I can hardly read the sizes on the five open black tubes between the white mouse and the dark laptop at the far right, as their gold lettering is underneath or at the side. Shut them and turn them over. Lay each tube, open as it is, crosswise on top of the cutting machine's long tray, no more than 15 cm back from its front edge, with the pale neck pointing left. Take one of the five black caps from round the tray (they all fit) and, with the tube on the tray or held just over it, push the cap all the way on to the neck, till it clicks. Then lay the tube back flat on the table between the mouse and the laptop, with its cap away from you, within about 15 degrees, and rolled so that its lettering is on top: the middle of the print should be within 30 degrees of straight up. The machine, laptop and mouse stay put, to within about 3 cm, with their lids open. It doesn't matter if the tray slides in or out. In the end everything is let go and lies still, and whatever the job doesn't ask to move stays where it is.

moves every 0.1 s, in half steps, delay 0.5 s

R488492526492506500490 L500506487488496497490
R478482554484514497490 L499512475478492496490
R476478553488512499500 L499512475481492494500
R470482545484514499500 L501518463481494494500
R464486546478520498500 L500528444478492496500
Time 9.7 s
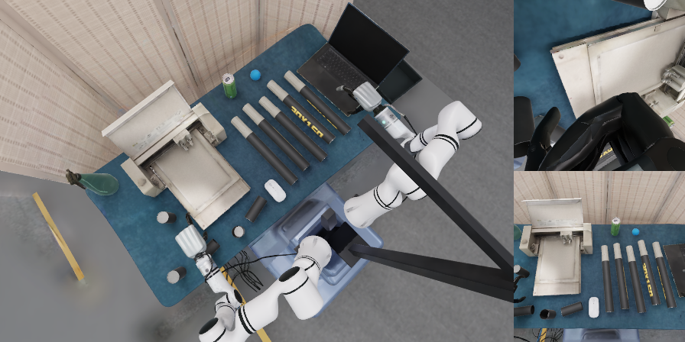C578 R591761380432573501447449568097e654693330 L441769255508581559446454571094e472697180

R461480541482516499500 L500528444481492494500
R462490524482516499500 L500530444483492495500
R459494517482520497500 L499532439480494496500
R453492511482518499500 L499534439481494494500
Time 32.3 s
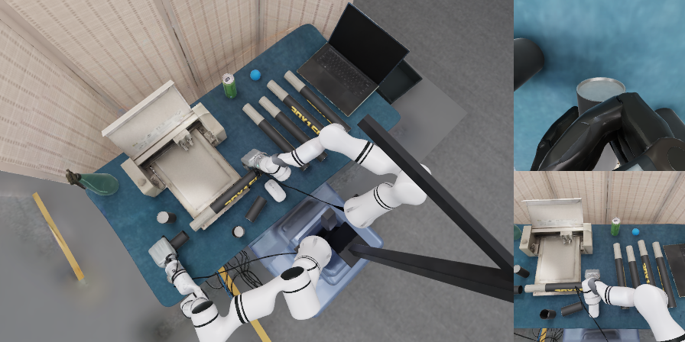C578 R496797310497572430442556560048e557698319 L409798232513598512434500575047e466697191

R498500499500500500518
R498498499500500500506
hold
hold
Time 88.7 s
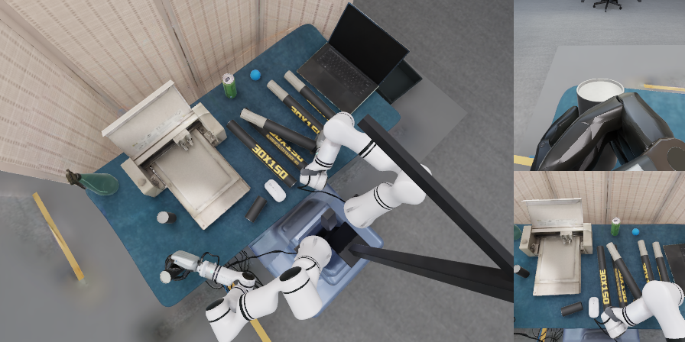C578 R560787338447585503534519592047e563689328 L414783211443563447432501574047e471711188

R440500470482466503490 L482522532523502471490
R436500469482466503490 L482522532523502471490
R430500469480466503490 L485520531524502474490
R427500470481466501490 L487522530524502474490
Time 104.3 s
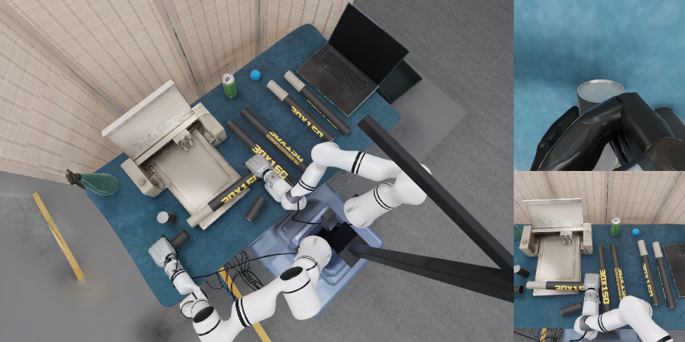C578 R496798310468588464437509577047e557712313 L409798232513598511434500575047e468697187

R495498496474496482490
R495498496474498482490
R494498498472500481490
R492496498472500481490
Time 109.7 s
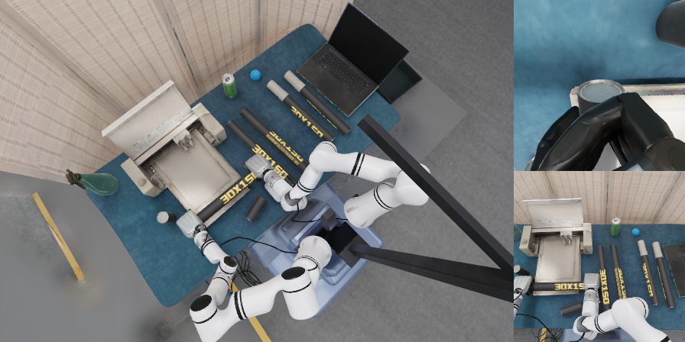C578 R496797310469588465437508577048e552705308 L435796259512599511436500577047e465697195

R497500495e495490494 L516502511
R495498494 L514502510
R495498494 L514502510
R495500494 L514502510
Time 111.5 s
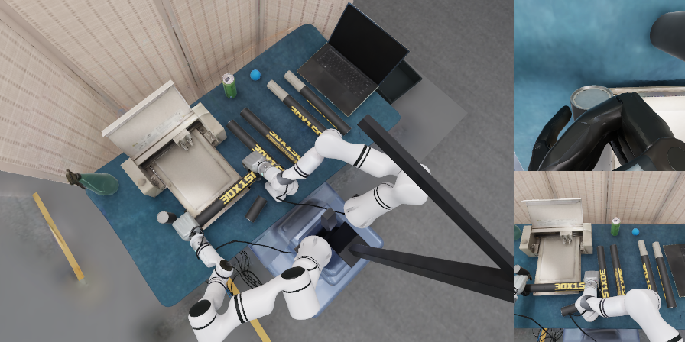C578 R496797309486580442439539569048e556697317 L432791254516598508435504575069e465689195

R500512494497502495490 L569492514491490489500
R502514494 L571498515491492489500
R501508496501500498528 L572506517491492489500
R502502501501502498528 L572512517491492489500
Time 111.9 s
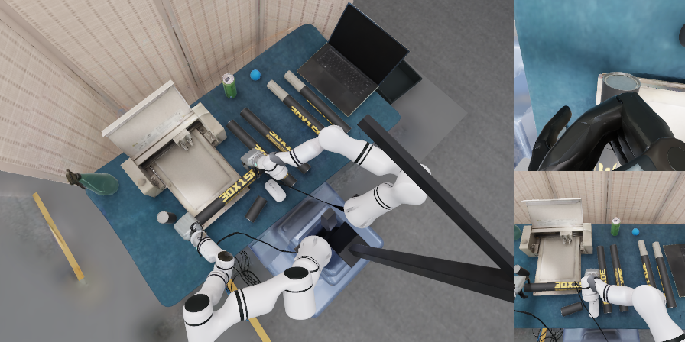C578 R496796311494572431445555562048e557698319 L442782254527596500428520567069e465675203

R500500500501500498518 L572514517491492489500
R502500501501500498506 L568522516490492491500
L562526514490492491500
L555524512492494491500e508526559
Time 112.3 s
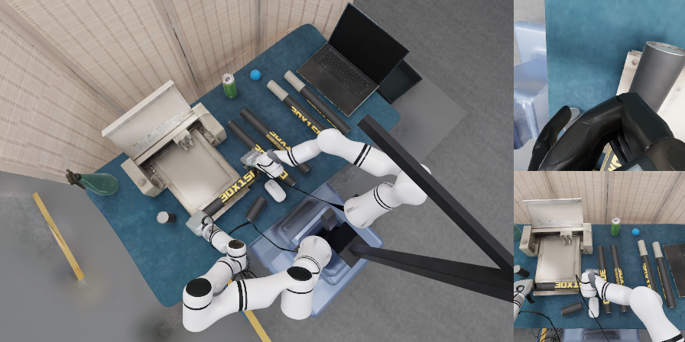C578 R496798310495571430446557562049e556700318 L456782257534594496425530560069e464674213

R502500499 L536516511495494494500
R502500499 L527516506
L522518504
L520516504
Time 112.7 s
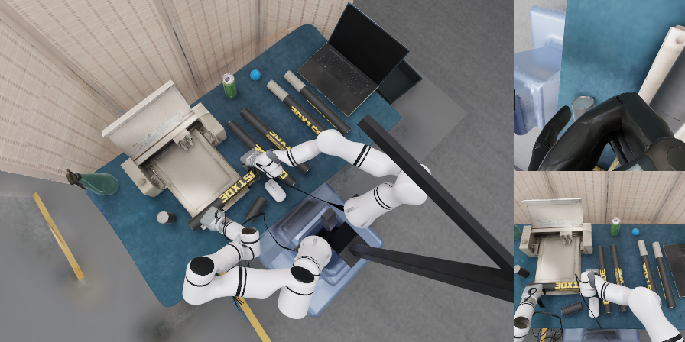C578 R495798310495572430447557562064e556700317 L471786260542590492424540551069e464679226

L514514502
L512512501
L512510501
L510510501
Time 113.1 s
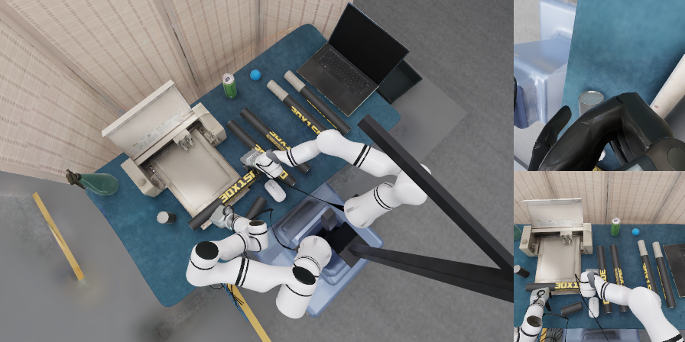C578 R496798310495571430447557562064e556700317 L476789261544589492424542549069e465683232

L510510503
L508508502
L504502501
hold
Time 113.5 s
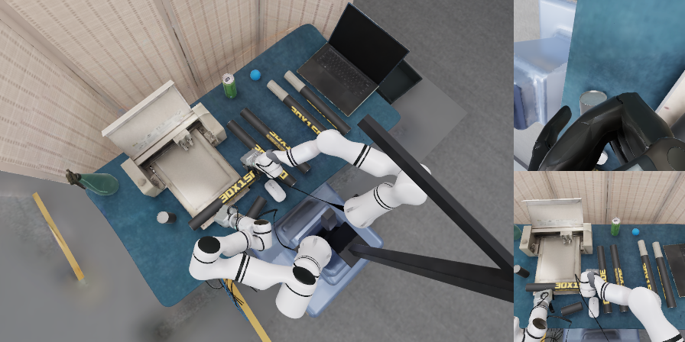C578 R496798310495572430447557563064e556700317 L479792261544589491424542549069e466688235

hold
hold
R499496502505500510500
R499492504513502520500
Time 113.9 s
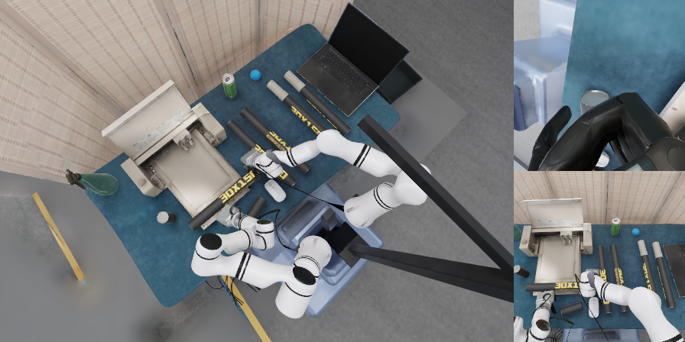C578 R496798310495572430447557563064e556699317 L480793262544589491424543549069e466690236

R502492507518500522500
R504494507520500523500
R503498503523500521500
R504500501524498518500
R503504497527496514500
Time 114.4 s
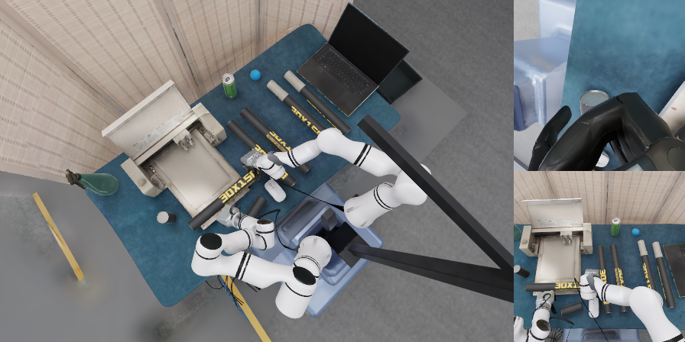C578 R495797310486574434444549567064e557698318 L480793262544589491424542549069e466690237

R503506497528496512500
R504510495531496509500
R502512499533498508500
R501508498520498504460
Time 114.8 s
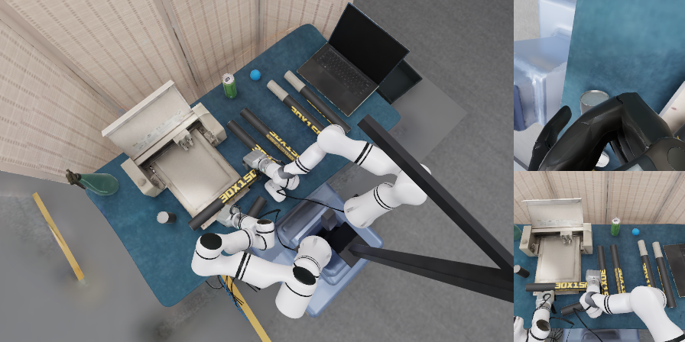C578 R496797310473580446439529574064e556699316 L480793262544589491424542549069e466690237

R498502499506500502460
R498498501500500500478
R498498499500500500482
R498500499500500500481
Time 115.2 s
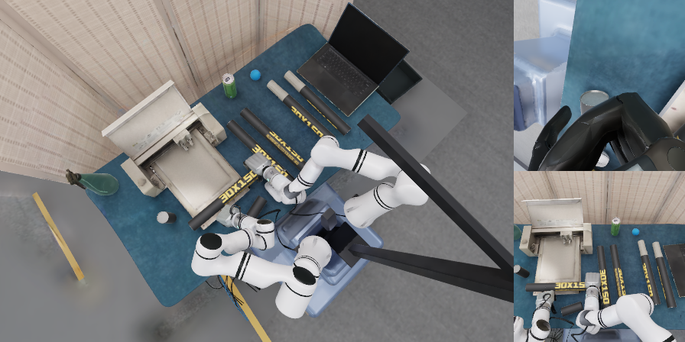C578 R497799310469587463437510577057e553703309 L480793262544589491424542549069e466690237

R498500499500500500481
hold
hold
R500494500498500501490
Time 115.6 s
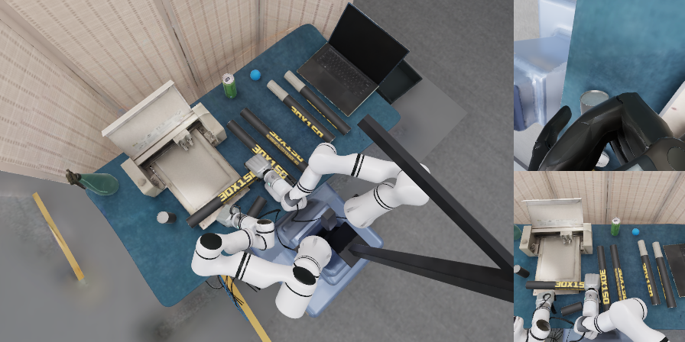C578 R497799310469588464437509577047e552705306 L480793262544589491424542549069e466690237

R500488500494500500490
R499478502488500499490
R499472502483500495490
R499466502481500492490
R498462499481500492490
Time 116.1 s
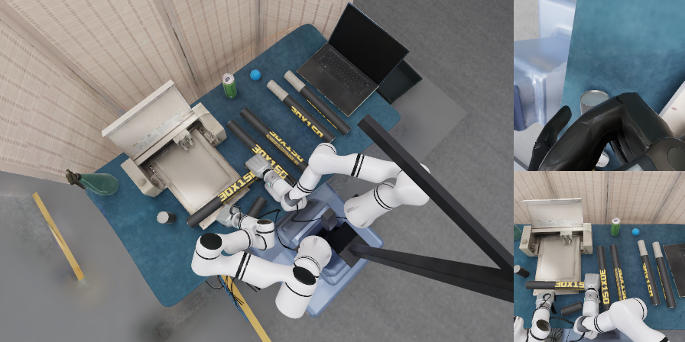C578 R497798309469588464436509577047e552704308 L480793262544589491424542549069e466690237

R508462509490518497490
R518464518499534502490
R540456533504540501490
R555444546506538502490
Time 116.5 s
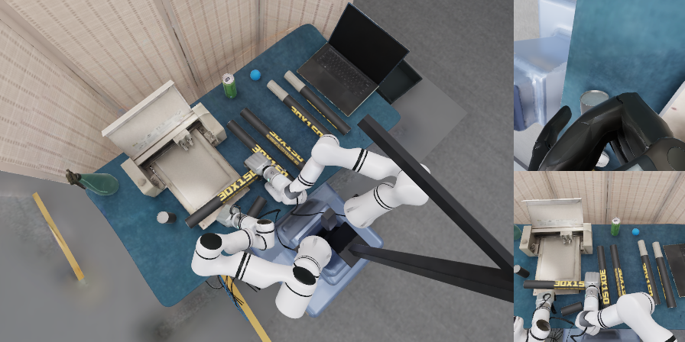C578 R497793310472585455437519575047e553698312 L480793262544589491424542549069e466690237

R558448551506532502490
R554458543504526501490
R553464539504524501490
R534476527502516501490
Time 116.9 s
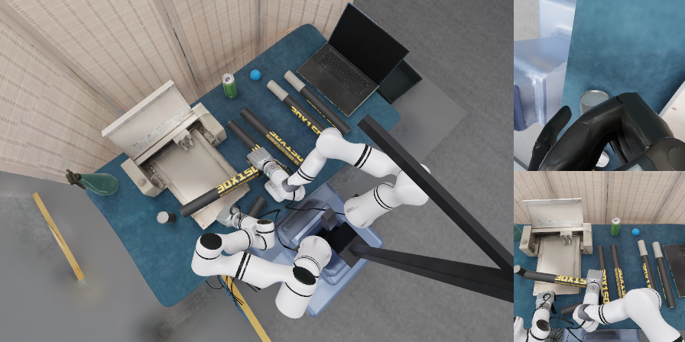C578 R501785313464583458452522585047e555692316 L480793262544589491424542549069e466690237

R536480527502514501490
R547476533502520501490
R558472542504524499490
R536480525502514501490
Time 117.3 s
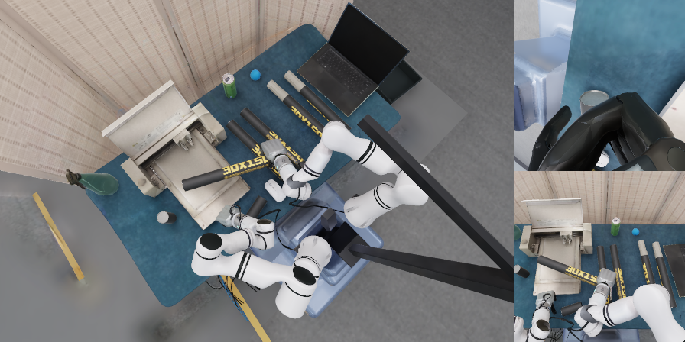C578 R512776322455584469470518594047e557687319 L480793262544589491424542549069e466690237

R541486525502514501490
R552486530502520501490e518502522
R565484540504526499490e522500525
R541488525504518501490
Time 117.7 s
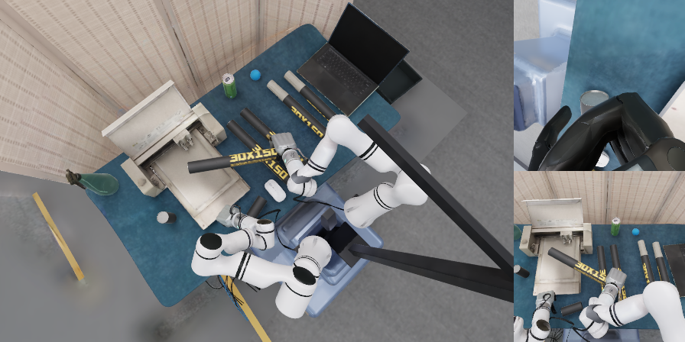C578 R521771329452584477483517597047e560684323 L480793262544589491424542549069e466690237

R544496521502516499490
R557502527502522499490
R571502534505528497490
R569512529505528497490
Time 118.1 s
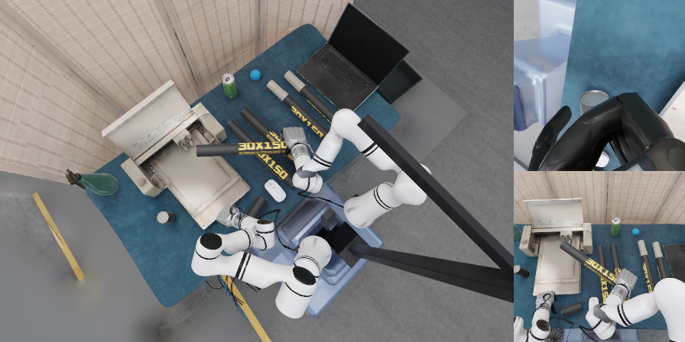C578 R530768334448584485496515599047e563683327 L480793262544589491424542549069e466690237

R568522524505528497490e501504502
R561524518503526497490e499500498
R555532512503524497490
R553542510504528499490
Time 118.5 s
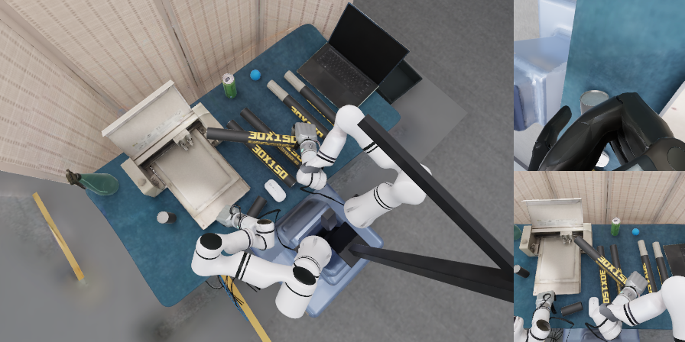C578 R541768339447585495511513599047e566684330 L480793262544589491424542549069e466690237

R551542505503526497490
R543546502503526497490e489532488
R541556502505528497490e484540483
R536552498503524497490
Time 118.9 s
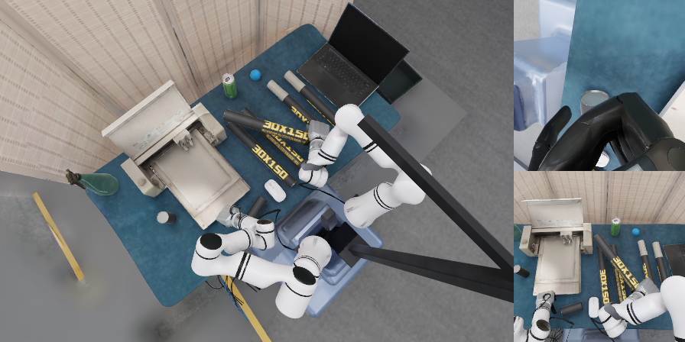C578 R554774343448585509532510594047e566687330 L480793262544589491424542549069e466690237

R528554496503526497490
R527562493504532495490
R521550492503524497490
R514542496503522497490
